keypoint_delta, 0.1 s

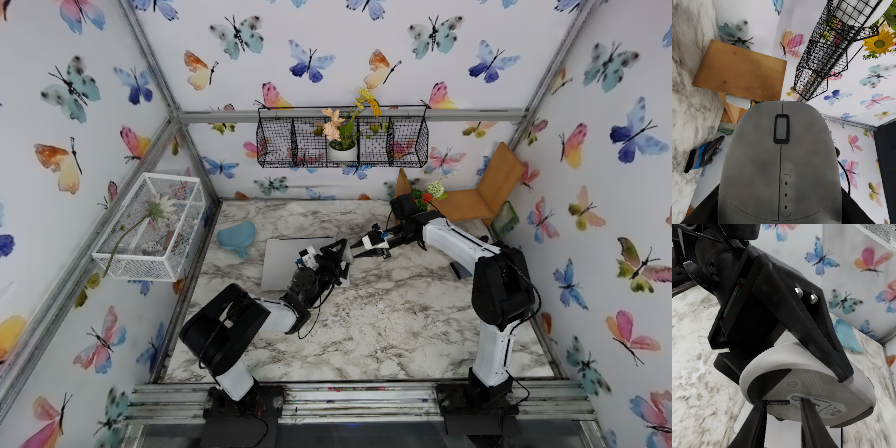R 58 682 467, -91 37 -17, -32 -40 86, 24. L 26 682 472, 59 -5 81, -23 -97 11, 62. Camera 884, 0 77 64, 100 0 0

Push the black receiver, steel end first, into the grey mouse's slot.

R504502502500500493497497501 L499500502502510499498490501
